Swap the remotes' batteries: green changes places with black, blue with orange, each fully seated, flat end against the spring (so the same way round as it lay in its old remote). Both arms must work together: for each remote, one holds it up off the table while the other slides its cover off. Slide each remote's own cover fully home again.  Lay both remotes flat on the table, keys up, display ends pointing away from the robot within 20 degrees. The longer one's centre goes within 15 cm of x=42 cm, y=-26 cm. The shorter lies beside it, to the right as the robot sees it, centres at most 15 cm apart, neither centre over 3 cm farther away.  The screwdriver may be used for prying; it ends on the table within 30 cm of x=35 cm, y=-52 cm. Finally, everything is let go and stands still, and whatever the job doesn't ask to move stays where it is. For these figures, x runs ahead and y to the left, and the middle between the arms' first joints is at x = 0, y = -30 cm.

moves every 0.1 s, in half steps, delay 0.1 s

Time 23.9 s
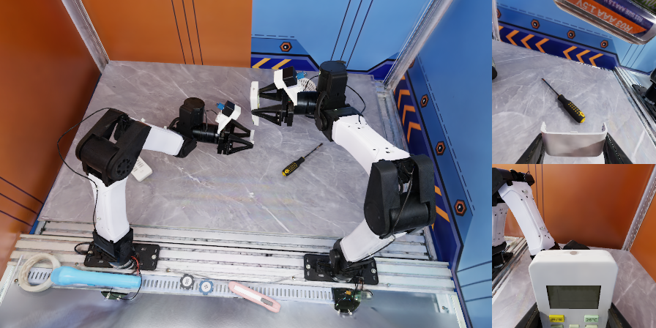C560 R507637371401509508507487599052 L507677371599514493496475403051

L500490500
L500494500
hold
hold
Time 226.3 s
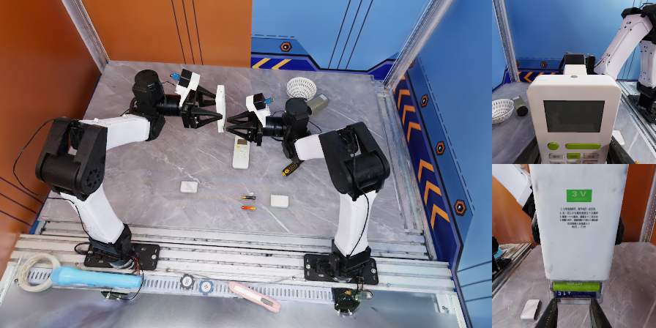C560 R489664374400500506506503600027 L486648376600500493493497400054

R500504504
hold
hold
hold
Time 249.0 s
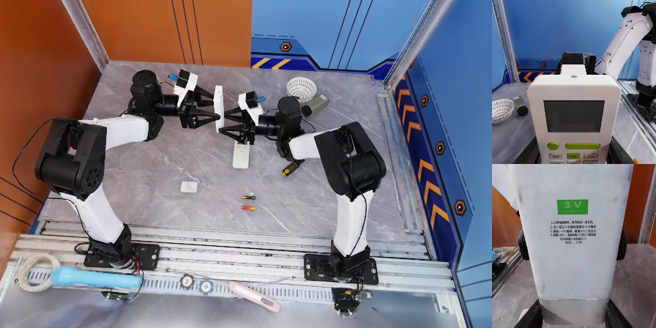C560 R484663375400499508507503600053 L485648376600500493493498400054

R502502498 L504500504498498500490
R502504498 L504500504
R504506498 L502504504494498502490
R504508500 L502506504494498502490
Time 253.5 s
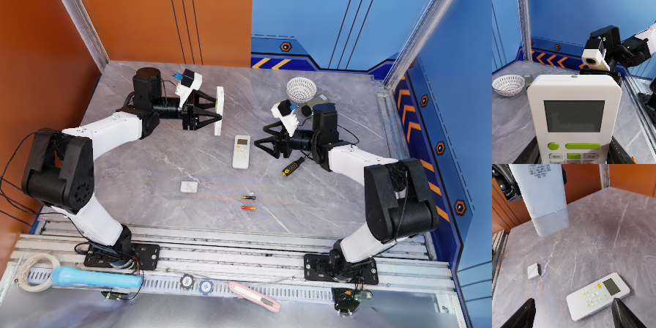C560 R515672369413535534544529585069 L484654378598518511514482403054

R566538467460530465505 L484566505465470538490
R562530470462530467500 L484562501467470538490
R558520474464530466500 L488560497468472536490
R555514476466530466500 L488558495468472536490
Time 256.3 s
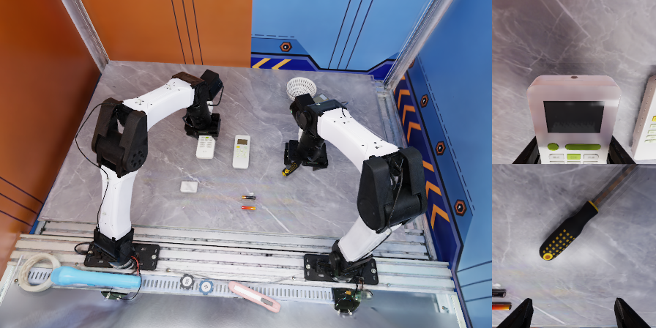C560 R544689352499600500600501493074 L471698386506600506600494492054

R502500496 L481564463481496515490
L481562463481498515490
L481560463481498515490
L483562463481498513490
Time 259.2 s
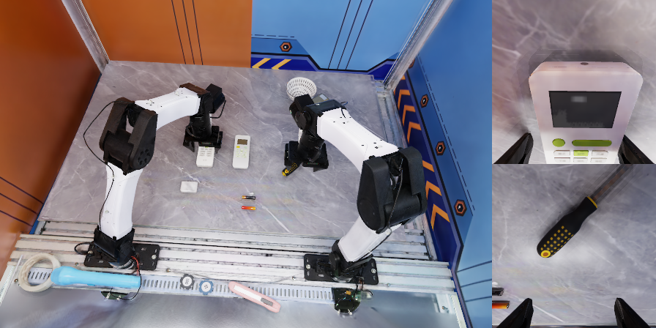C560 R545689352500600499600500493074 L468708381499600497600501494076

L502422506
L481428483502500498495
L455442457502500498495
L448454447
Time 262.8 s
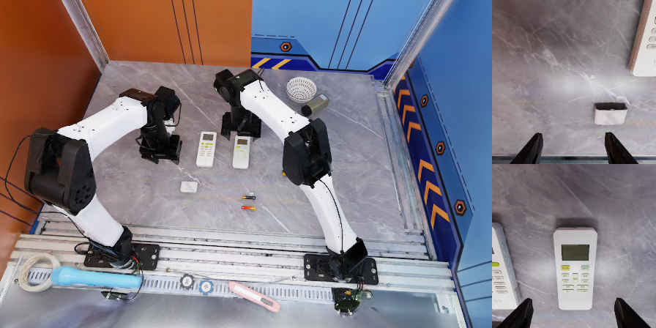C560 R499692381501600505600500493074 L442689358499600498600500494057

R498496502
hold
hold
hold
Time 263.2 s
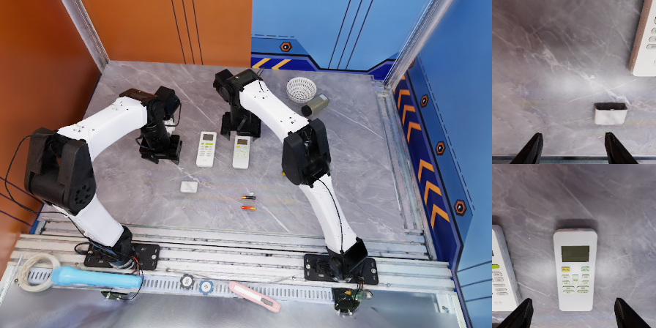C560 R499692381501600506600500493074 L442689358499600498600500494057

hold
R502526500
R502546500
R504560500
R498534506
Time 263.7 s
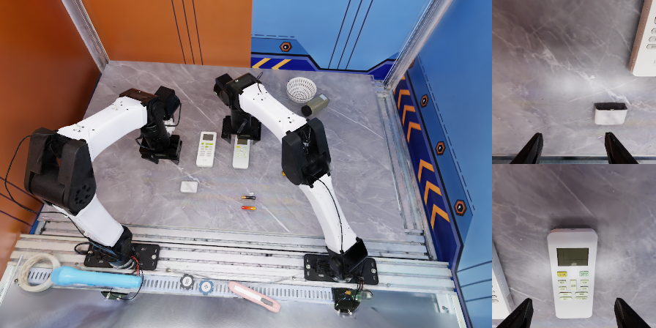C560 R500697380503600503600498493074 L442689358499600498600500494057

R495520512508500505500
R495518512508500505500
R498524506504500504500
R498514506504500504500
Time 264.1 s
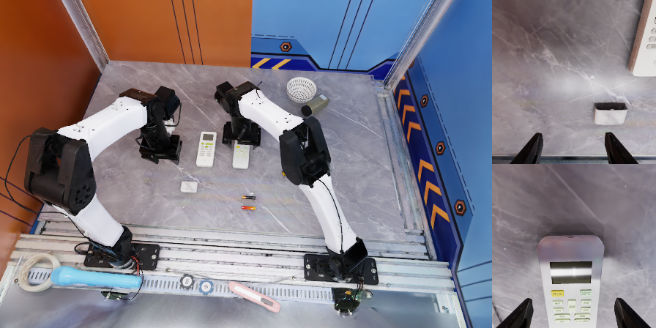C560 R500704380503600503600498493074 L442689358499600498600500494057

R497510508506500506500
R500514504
R502516502
R498510504
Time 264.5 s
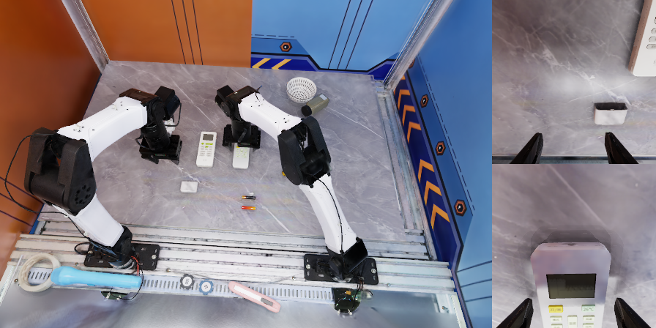C560 R500707381502600504600498493074 L442689358499600498600500494057

R498504506
R498500504
hold
R502494502
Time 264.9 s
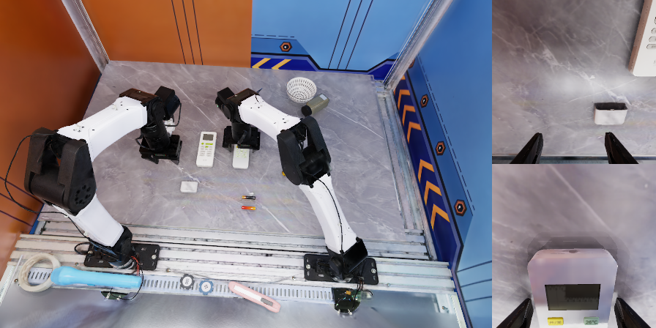C560 R499709381502600505600499493074 L442689358499600498600500494057

R502494500
R502494500
R502494500
R502494500
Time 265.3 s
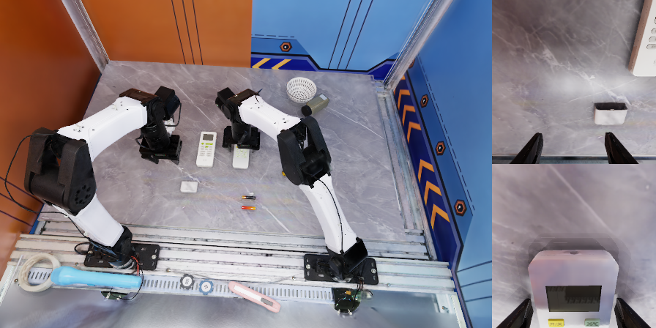C560 R499709381501600506600499493074 L442689358499600498600500494057

R502494498
R502494498
R500494498
R500494498
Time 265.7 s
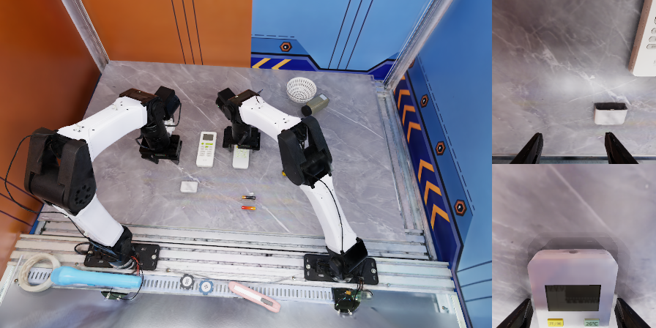C560 R499709381501600506600500493074 L442689358499600498600500494057

R500494498
R500494498
R500494500
R500494500
R498494500
R498494500
R496494502
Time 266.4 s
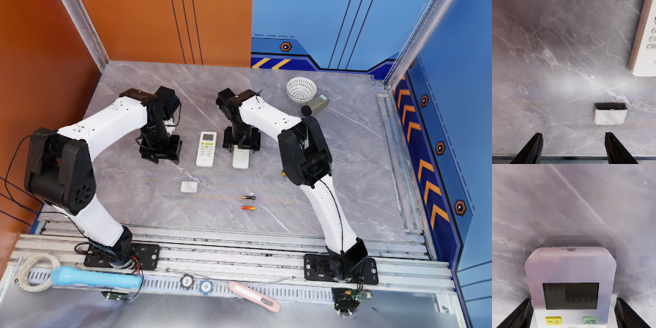C560 R500709381501600505600499493074 L442689358499600498600500494057

R498496502
R498498502
hold
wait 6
R498500502500498500460
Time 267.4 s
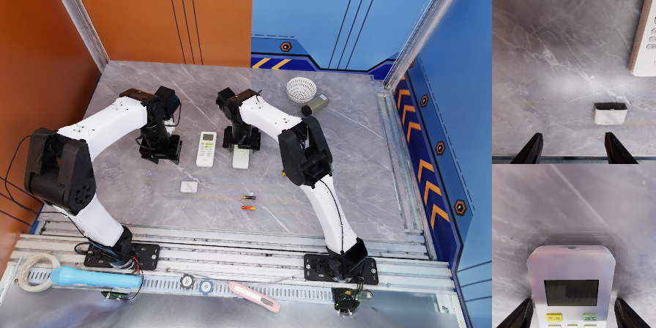C560 R500709381501600505600500493074 L442689358499600498600500494057

R498500502500498500460
R498500502500498500460
R498500502500500500460
R498500502500500500460
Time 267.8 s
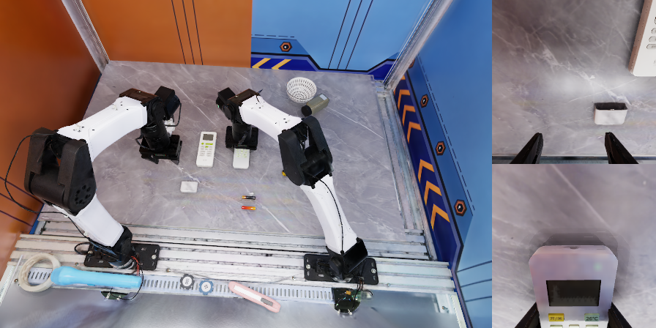C560 R500709381501600506600500493052 L442689358499600498600500494057

R498500502500500500460
hold
R502504498
R502506498
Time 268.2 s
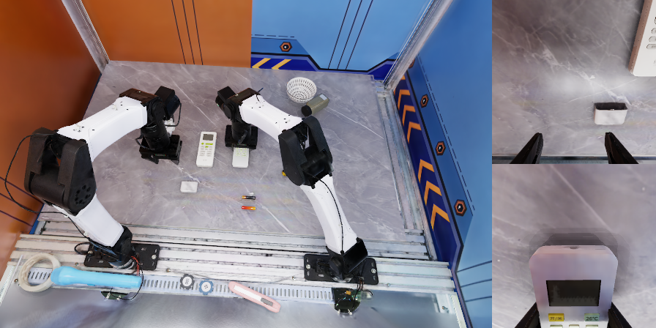C560 R499708381500600506600500493052 L442689358499600498600500494057

R502506498
R502506498
R502504498
R502476498502498500490
R502446498504494504490
R502420498506494506490
R502402500517486515490
R502396500526478522490
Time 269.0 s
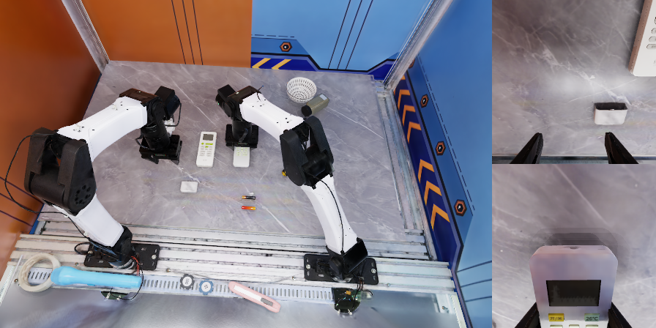C560 R499704380500600506600501496052 L442689358499600498600500494057

R506412498532472528490
R506434504534470530490
R501454512536470532490
R495460518538468533490
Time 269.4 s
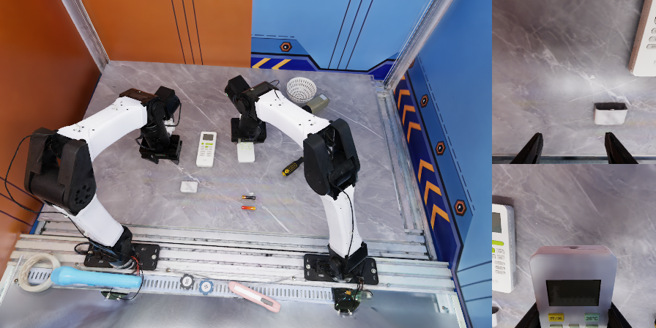C560 R502690377487598517599512509052 L442689358499600498600500494057

R489456519540468535490
R485446521543468537490
R483440521545466537490
R483438521547466537490
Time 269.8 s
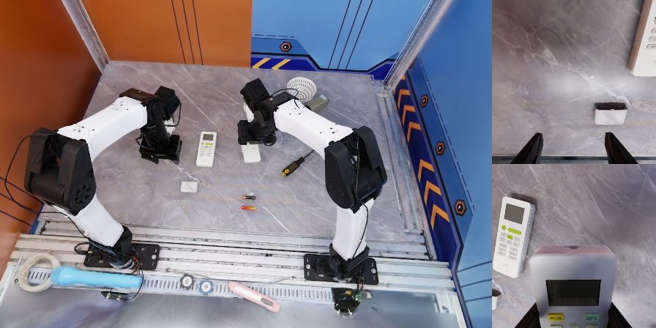C560 R504685376469591528593524527052 L442689358499600498600500494057

R485440519547466537490
R485440517545466539490
R485436517547464539490
R483434515547464539490
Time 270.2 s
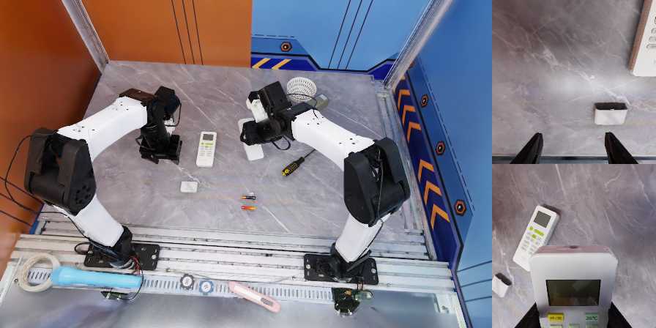C560 R505681376454582535586530542052 L442689358499600498600500494057

R483430511547462539490
R483428509549462539490
R484428507549462541490
R484428503549462541490
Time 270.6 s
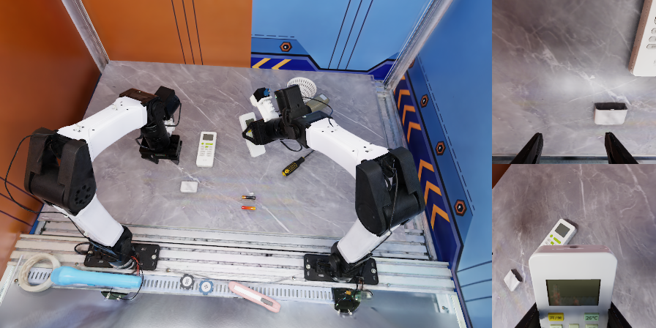C560 R506675376437568539573535558052 L442689358499600498600500494057

R486426501549462541490
R486422499549460539490
R488420495551460539490
R489420491551460539490
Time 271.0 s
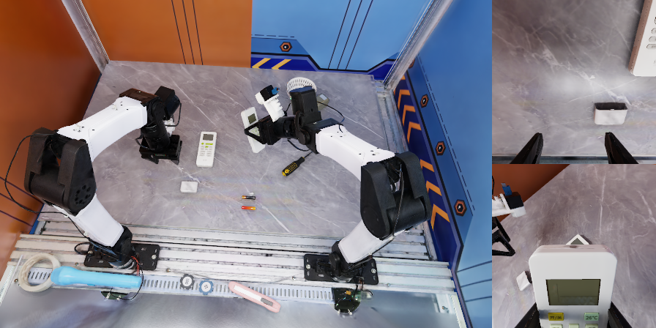C560 R506670377422550538558535573052 L442689358499600498600500494057

R493422486551460539490
R495422484551460539490
R497424484551460539490
R497434480549460537490
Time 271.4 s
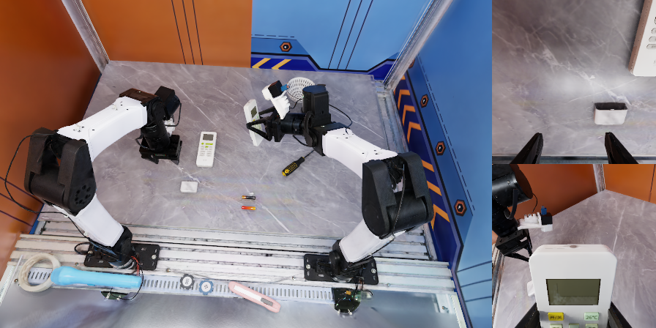C560 R507661377410530532541528587052 L442689358499600498600500494057

R499444480546460535490
R501452478542460533490
R504452478540462533490
R506450476540462533490
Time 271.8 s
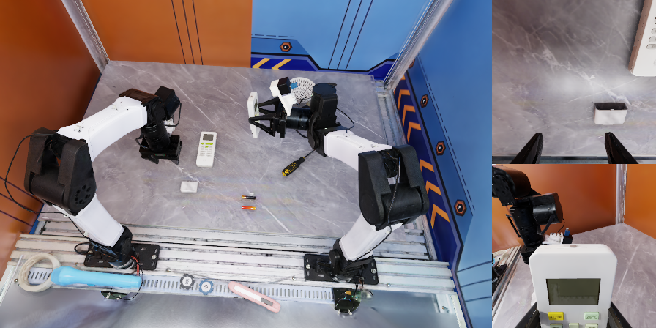C560 R506652376402506519519514597052 L442689358499600498600500494057

R506464474532472524490
R506474474523482514490
R506476478517490507490 L527506490
R505488486510496503490 L557512480
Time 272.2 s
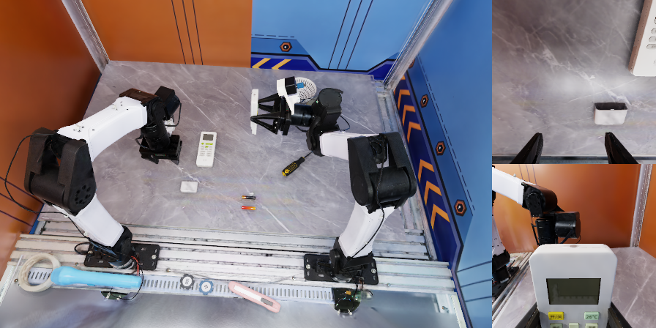C560 R507648374400496507507505600052 L442689358499600498600500494057

R505498492506498502490 L578516471
R506500496 L588520468
R506502498 L586526472500494500500
R504506500 L584530474498492500500
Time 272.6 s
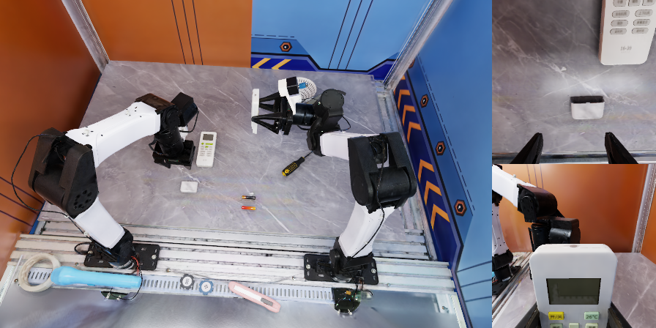C560 R507647373400494505505501600052 L454690353500600499600500490057

R502508500 L587532476498490500500
R500508502 L591528478500490498500
R500506502 L595520482502492498500
R500506502 L599518483504492496500
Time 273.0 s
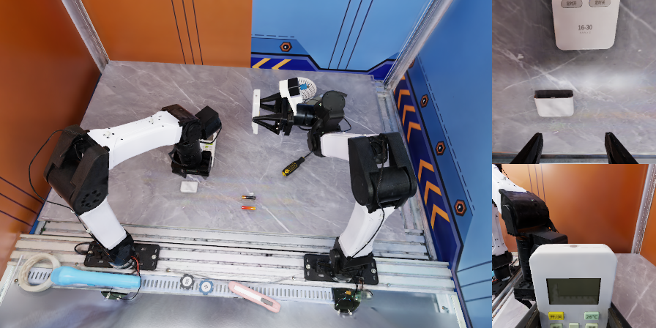C560 R507647373400494505505500600052 L466694347498600497600502491057

R500506502 L599518481502492496500
R500506502 L597522477502492498500
R500504502 L597522475500492498500
L597522475500492498500
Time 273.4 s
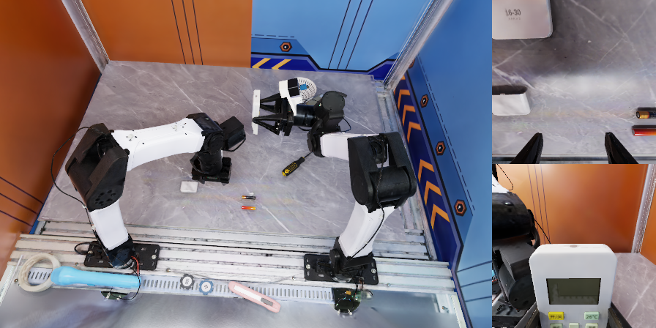C560 R507647373400494505505501600052 L480696343498600499600502491057

L589522476500492498500
L567518483500492498500
L555518484500494498500
L549516487
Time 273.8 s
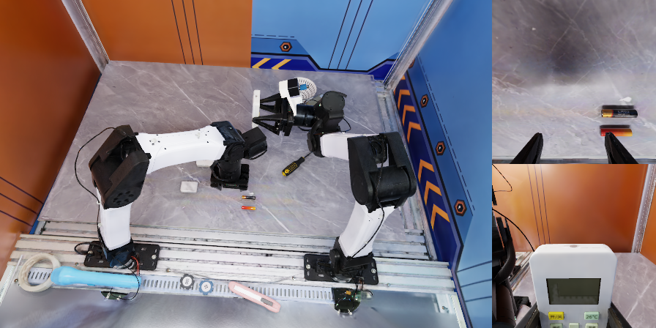C560 R507647373400494505505501600052 L492698339499600499600501492057

L551516487
L549516487
L539516487
L533516488
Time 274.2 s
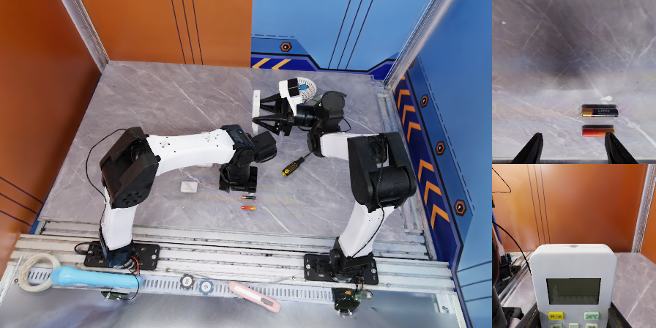C560 R507648373400494505505501600052 L498699338500600500600500493057

L529516488
L527516488
L527516488
L525516488
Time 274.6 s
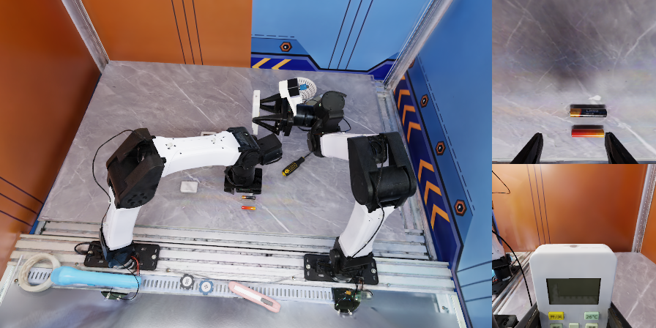C560 R507648373400494505505502600052 L501700337500600500600500494057

L521514491
L513514491
L509512491
L507512491
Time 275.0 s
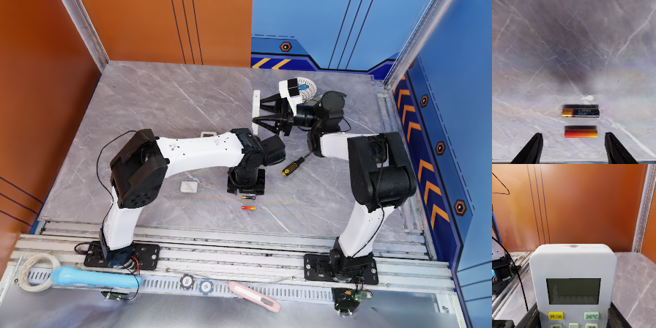C560 R507648373400494505505502600052 L503700337500600500600500494057

L507512491
L507512491
L507512491
L504508494
L502502498
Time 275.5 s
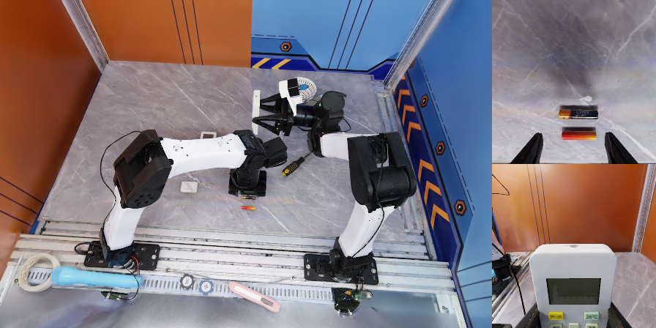C560 R507648373400494505505502600052 L504701336499600499600501494057

hold
hold
hold
hold
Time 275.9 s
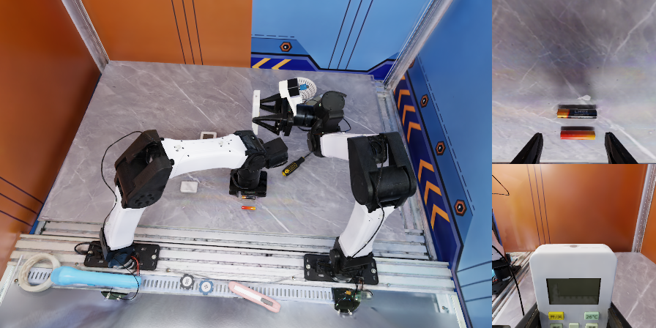C560 R507648373400494505505502600052 L504701336499600499600501494057

hold
L502510500500502500500
L504516500500504500500
L506522502
L506522502500506500500
L506522500500506498500
L506522500500506498500
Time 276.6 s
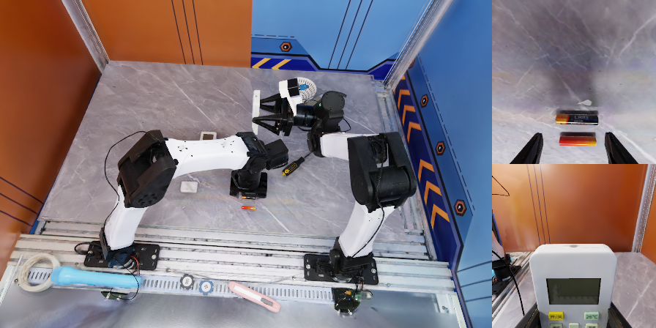C560 R507648373400494505505502600052 L504704336498600498600502494057

L504522500500506498500
L500522498
L498520496
L496516496
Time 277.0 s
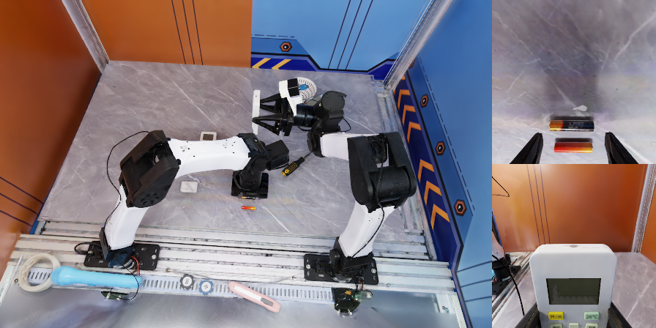C560 R507648373400494506505501600052 L505705336499600499600500494057

L496514496
L494514496
L496512496
L498506498
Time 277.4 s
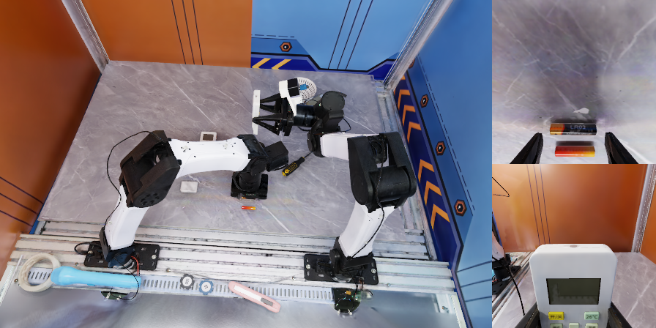C560 R507648373400494506506501600052 L505707336499600498600501492057

hold
hold
hold
hold
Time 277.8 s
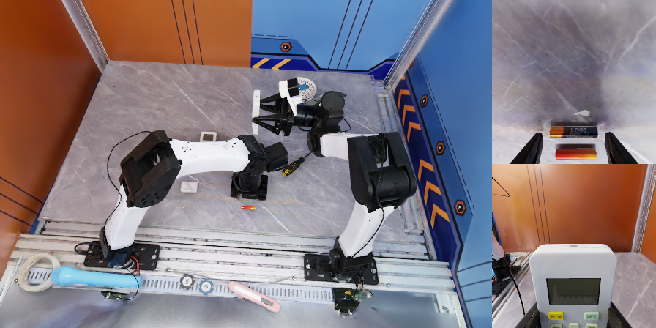C560 R507648373400494506506501600052 L505707336499600498600501491057

L498500498
L498502498
hold
hold
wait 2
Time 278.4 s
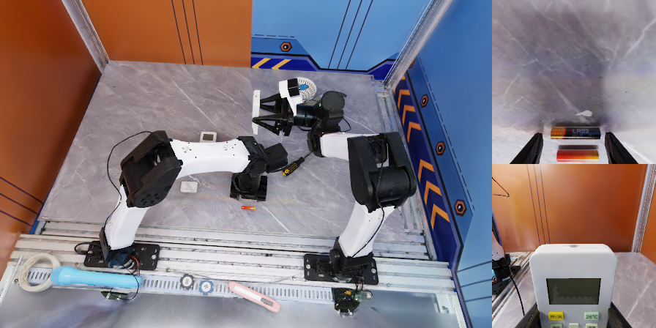C560 R507648373400494506506501600052 L504707335499600498600501491057

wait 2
L502498502502500500495
L502498502502500500495
L502498502500500500494
L500498502500500500494
L500498502500498500494
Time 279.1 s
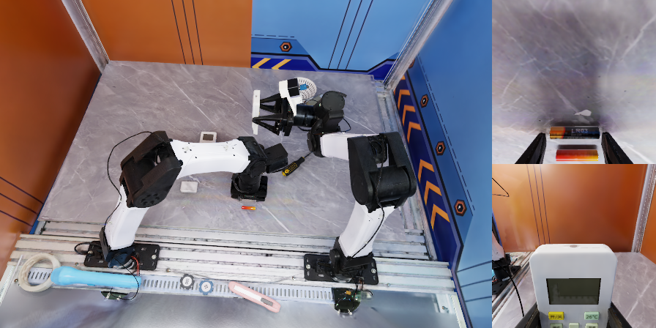C560 R507648373400494506506501600052 L505707335499600498600501491050

L500498502500498500494
L500498502500498500494
L500498502500500500494
L500498502500500500494
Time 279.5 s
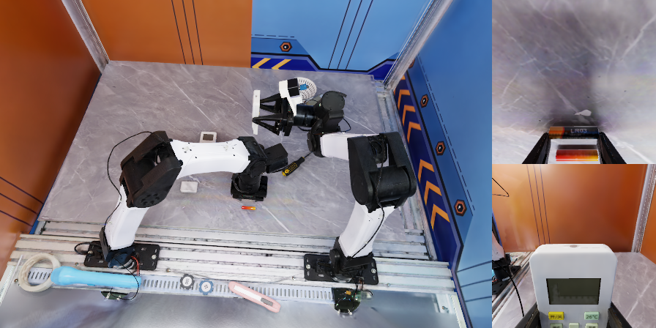C560 R507648373400494506506501600052 L505707335499600498600501491043

L500498502500500500495
L497468508506504494495
L493438517511510487507
L486432525520520477500
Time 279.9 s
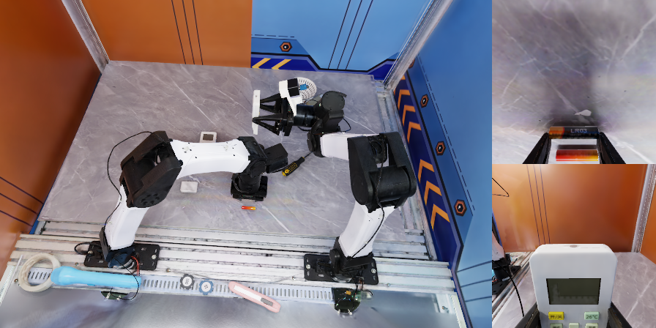C560 R507648373400494506506501600052 L505707335500600499599500490042

L480430531528526468500
L479446540532530466500
L489460549534532464500
L497468550535534462500
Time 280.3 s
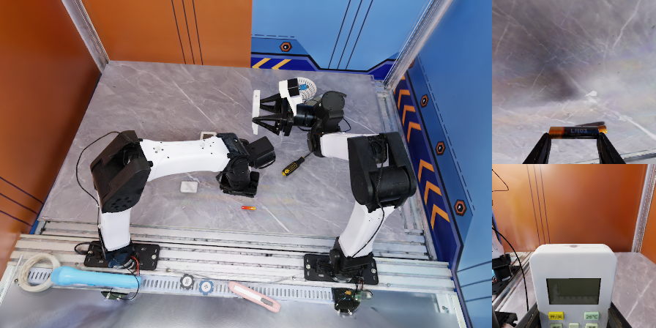C560 R507648373400494506506501600052 L500699337511599506597491479042

L500468552537534459500
L506460554539534455500
L512452553539536453500
L517450551541538451500
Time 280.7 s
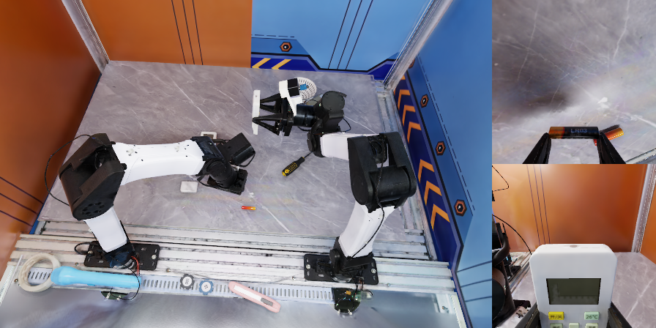C560 R507648373400494506506501600052 L494699342526595516591481464042

L519448551541538451500
L521444549541538451500
L525440548541538451500
L527434548543540449500
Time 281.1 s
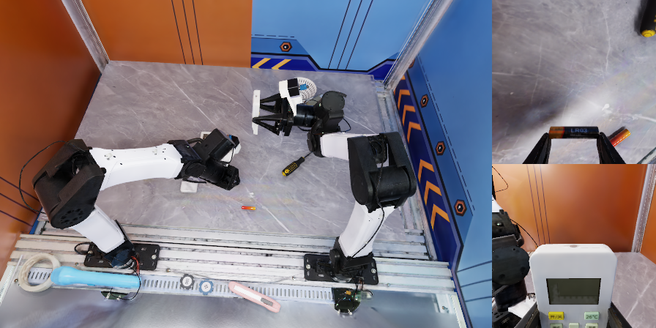C560 R507648373400494506506501600052 L492697347544587522581472449042

L527432546545540449500
L529426546545540449500
L531422544547542449500
L533416544549542449500
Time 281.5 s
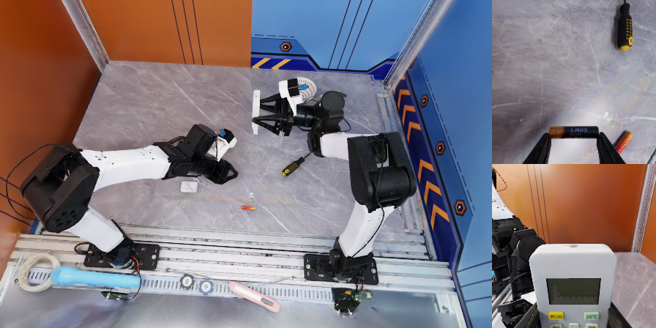C560 R507648373400494506506501600052 L492694354563573524566465433042

L531416540549542449500
L531416538549542449500
L531420536549542449500
L528428534547542451500
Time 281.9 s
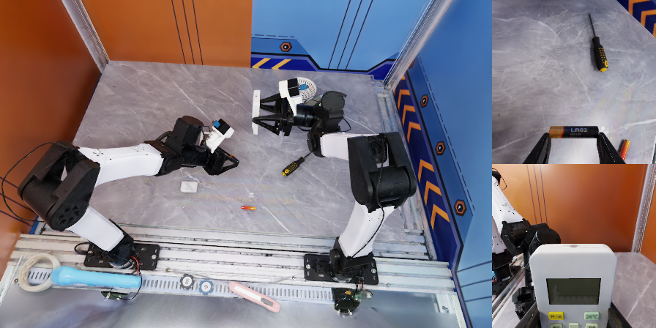C560 R507648373400494506506501600052 L493687360578558524550465421042

L526428530547542453500
L524422528549542453500
L524414530553540450500
L526402534555538450500
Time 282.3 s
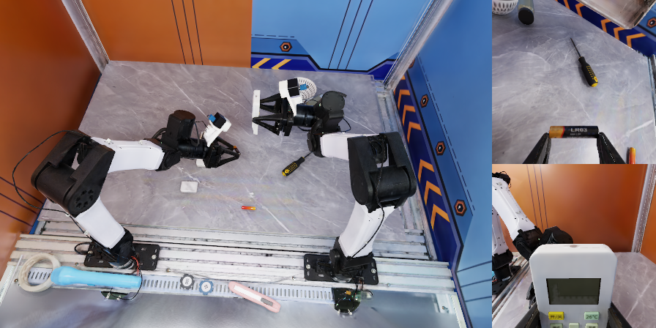C560 R507648373400494506506501600052 L495684365591539516530467410042

L529392536559536448500
L531378538561534448500
L529372538563530448500
L526390526551522458500
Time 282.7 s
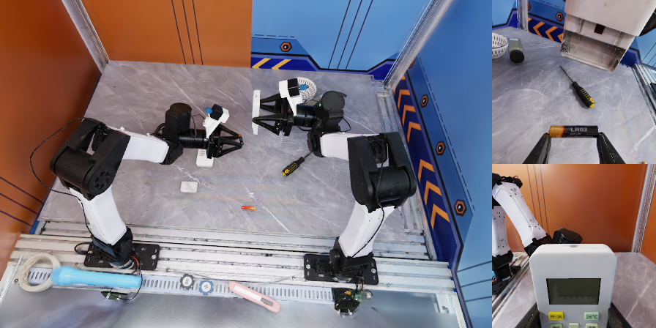C560 R507648373400494506506501600052 L499677371597520510514477404042

L521408513542516467500
L516428503532510476500
L516442501527508480500
L516450503523506484500
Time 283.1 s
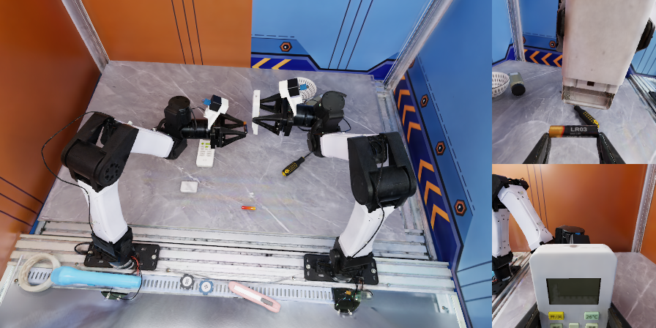C560 R507648373400494506506501600052 L502669375600507506507489401042

L518454503521506485500
L518456501519506487500
L514460497519506489500
L508464497517504489500
